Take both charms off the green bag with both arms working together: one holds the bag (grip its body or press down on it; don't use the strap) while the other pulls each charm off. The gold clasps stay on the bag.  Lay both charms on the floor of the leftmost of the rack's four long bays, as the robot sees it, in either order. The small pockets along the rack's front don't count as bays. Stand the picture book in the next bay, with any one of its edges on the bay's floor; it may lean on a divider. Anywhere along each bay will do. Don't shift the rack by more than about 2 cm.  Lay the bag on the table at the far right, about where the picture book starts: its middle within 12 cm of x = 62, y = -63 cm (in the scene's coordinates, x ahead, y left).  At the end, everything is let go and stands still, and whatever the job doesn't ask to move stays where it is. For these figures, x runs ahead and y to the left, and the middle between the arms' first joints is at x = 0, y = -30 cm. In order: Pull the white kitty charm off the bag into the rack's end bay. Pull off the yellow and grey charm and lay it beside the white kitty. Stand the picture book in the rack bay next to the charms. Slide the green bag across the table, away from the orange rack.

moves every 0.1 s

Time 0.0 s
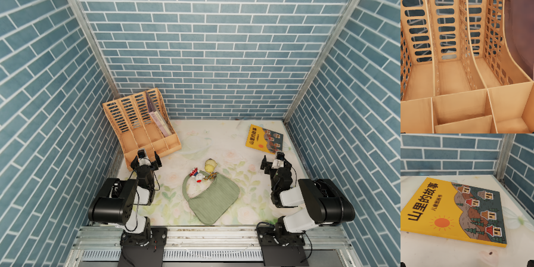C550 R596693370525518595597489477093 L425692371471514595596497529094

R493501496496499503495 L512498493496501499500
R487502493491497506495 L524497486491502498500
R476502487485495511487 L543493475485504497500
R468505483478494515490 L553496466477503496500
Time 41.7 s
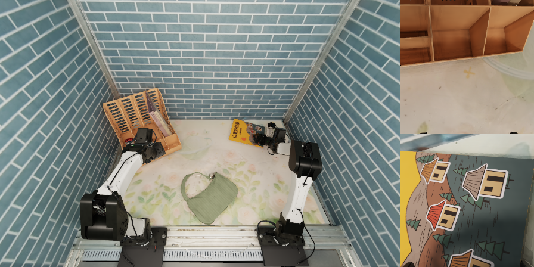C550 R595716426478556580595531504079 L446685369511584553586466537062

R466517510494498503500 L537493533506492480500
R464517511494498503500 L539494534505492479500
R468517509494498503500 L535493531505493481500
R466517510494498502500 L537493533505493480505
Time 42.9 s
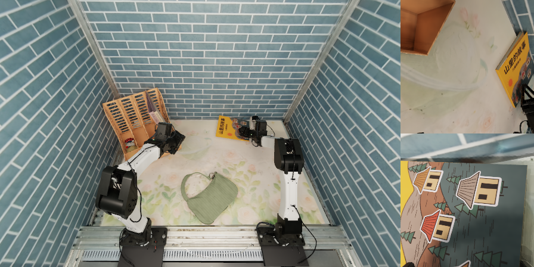C550 R572716440475556579595531508079 L475684388538569562550428549066

R466519507494498502500 L540490531506494479500
R464520507493498501500 L541489533506493478500
R468520507493498501500 L537489531506494480500
R467520506493497501500 L540489531506494479500
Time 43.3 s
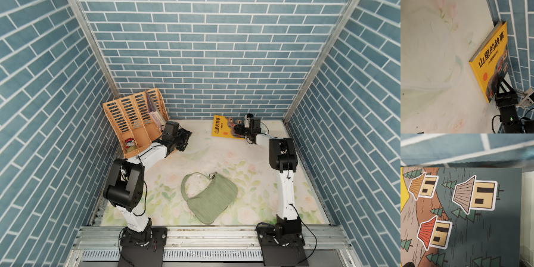C550 R565716445475556579595531508080 L485684395545560566534420550066

R467521505493497501500 L541488533506493478500
R472521504493498501500 L537488530506494480500
R477516500494499501500 L539489530506493479500
R483511497494501501500 L540489531506492478500
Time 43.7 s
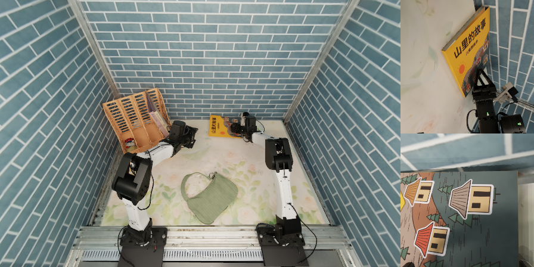C550 R560716448475556579595531508080 L495683401551551569517415550066

R487511496495501501500 L534489528506493481500
R498500492496502500500 L528490524505494484500
R508489487498504499500 L521489520505495487500
R511486486498504499500 L516489519505495489500
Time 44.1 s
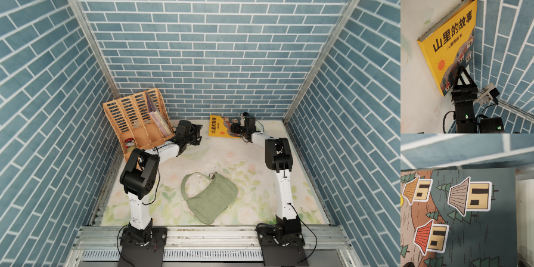C550 R560716446476558578595530506080 L503682406554543573503413549066

R513484474497506496500 L513492514505497492500
R513482467498507493500 L510496510504498495500
R512479461499507491500 L508498509504498497500
R511478462500507490500 L507499508504499498500
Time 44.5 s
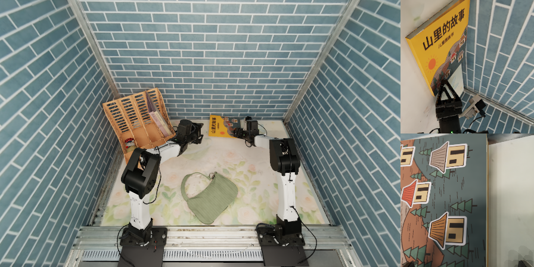C550 R565717434485565575597525498080 L504680408554540574499413548066

R506476464502506489500 L507500508503499498500
R502475467503505488500 L507500507503499498500
R501473478505504490500 L507500507503499498500
R502474485505503490500 L507500507503499498500
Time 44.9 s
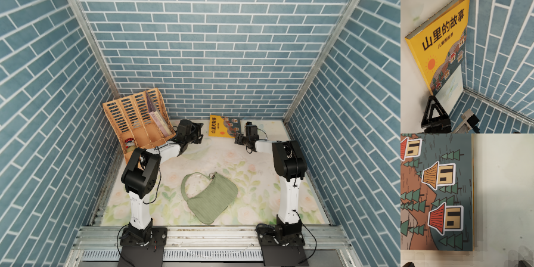C550 R565717421494569572599515494080 L504680408554540574499413548066

R503477488504503490500 L507500507503499498500
R503481487503503490500 L508500507503500498500
R500482488503502491500 L508500507503500498500
R500483490503502493500 L508500507503500498500
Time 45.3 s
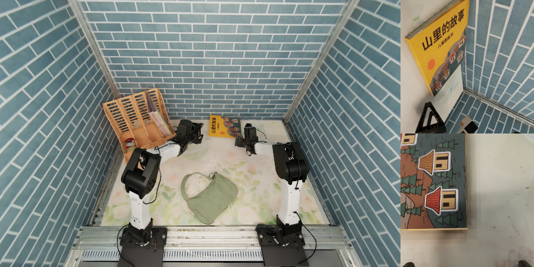C550 R566716417501569572599508492080 L504680408554540574498413548066

R500484492502502494500 L508500507503500498500
R501484495503502495500 L508500507503500498500
R499486497502501494500 L506500505503500499500
R497488497501500493500 L504499503
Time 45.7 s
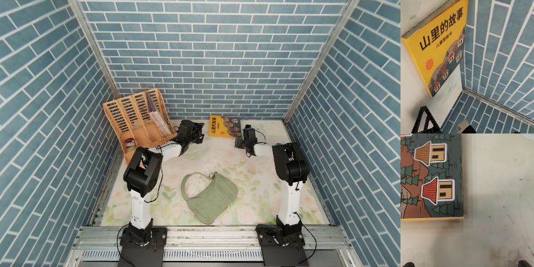C550 R566716414505570571600503490080 L505681409554539574498412547066

R496490498500500492500 L501497502
R496490499500500493500 L500497502
R498489501501500495500 L500498502
R499487503502500496500 L500499502
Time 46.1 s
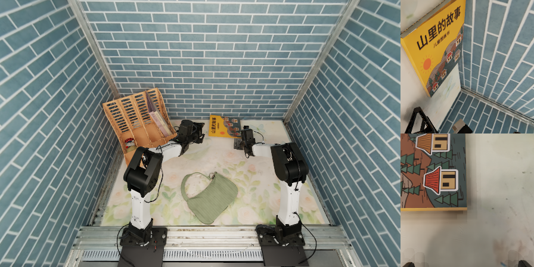C550 R565717413508571570600497491080 L505680409555538575498412547066

R500487504503500497500
R499486505503500498500
R499486505503500498500
R498486505503500499500
R498486505503500499500
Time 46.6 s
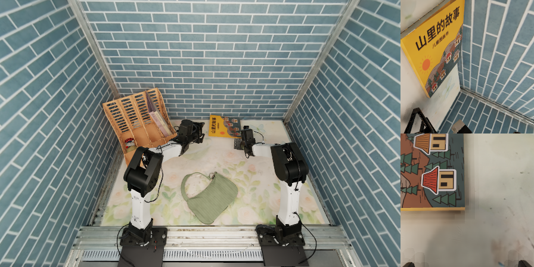C550 R565717412509571570600497491080 L505680410554537575497411546066

R498487505503500499500
R498486505503500499500
R498486505503500499500
R498486505503500499500
R498487505503500499500
R498486505503500499500
R498487505503500499500
R498487505503500499500
R498487505503500499500
R498487505503500499500
R498487505
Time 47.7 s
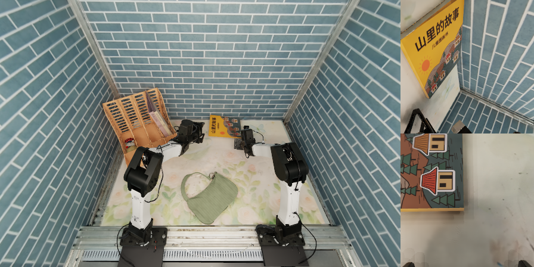C550 R566717413510571570599496491080 L505680410554537575497411546066

R498487504
R499489503
R499492502
R500494501
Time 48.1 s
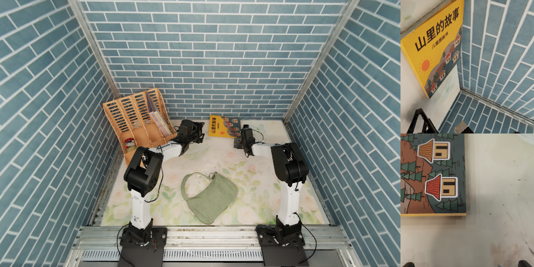C550 R565715413510570571599495491080 L505680410554537575497411546067

R500495501
R499495501
R499495501
R500503510499500500500
R501510519497500501500
R502519516495500500500
R504536503491500499500
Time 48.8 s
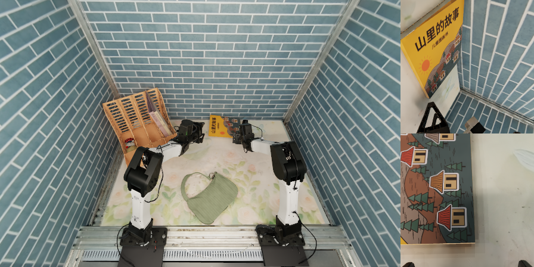C550 R563711420509567573599496491080 L505680410554537575497411546067

R505549487487499498500 L506510506
R506549483487499498500 L512520512
R507545486487499499500 L517530518
R508544487487500499500 L518535520
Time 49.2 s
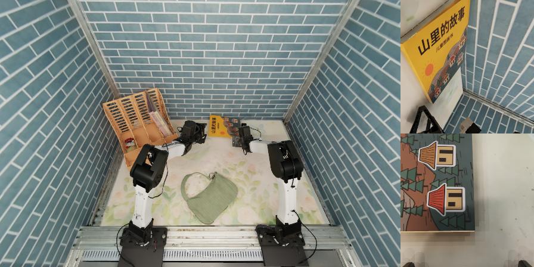C550 R564718418510572569599494491080 L509685413555538575498411546067

R508541488487500499500 L513525516
R507534498489500499500 L512522517
R507534503488500500500 L513521518502498498500
R507535501488500500500 L511516515502498498500
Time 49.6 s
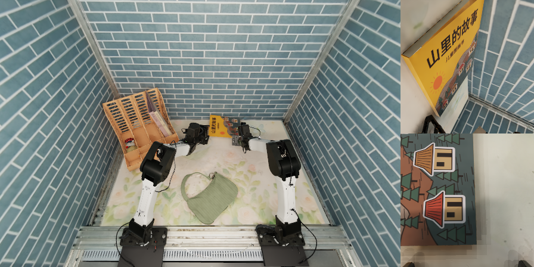C550 R564720421511574567599493491080 L514695418554538575499411546067

R508535501488501500500 L508522511
R508535500487501500500 L505523508
R507535499488501500500 L504516509
R508535499488501500500 L503517507
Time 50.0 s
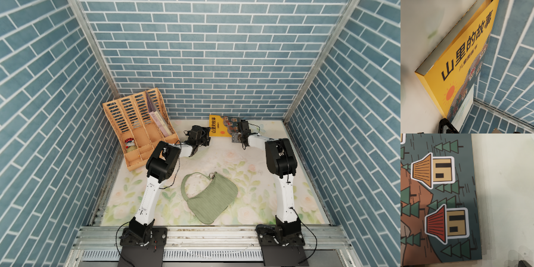C550 R564720426511576564599493491080 L516704422554538575499411546067

R508535498489501500500 L502515505
R508535499490501500500 L502513505
R508535498490501501500 L502513504
R507535495490501501500 L501509503
